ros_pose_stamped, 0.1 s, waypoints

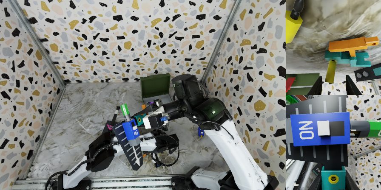R 134 -50 449, -6 93 -36, 75 27 60, 34. L 206 -97 59, 45 18 -87, -31 95 4, 36. Camera -119 -55 884, 64 -2 -77, -3 -100 0
right_pose: {position: {x: 0.1342, y: -0.0498, z: 0.4491}, orientation: {x: -0.328, y: -0.755, z: -0.506, w: 0.256}}
right_gripper: {position: 0.0338}
left_pose: {position: {x: 0.2064, y: -0.0973, z: 0.0588}, orientation: {x: -0.149, y: 0.956, z: 0.058, w: 0.245}}
left_gripper: {position: 0.0359}

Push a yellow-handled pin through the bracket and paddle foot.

right_pose: {position: {x: 0.1341, y: -0.0498, z: 0.4489}, orientation: {x: -0.325, y: -0.755, z: -0.508, w: 0.257}}
right_gripper: {position: 0.0000}
left_pose: {position: {x: 0.1911, y: -0.1045, z: 0.0875}, orientation: {x: -0.202, y: 0.950, z: 0.040, w: 0.236}}
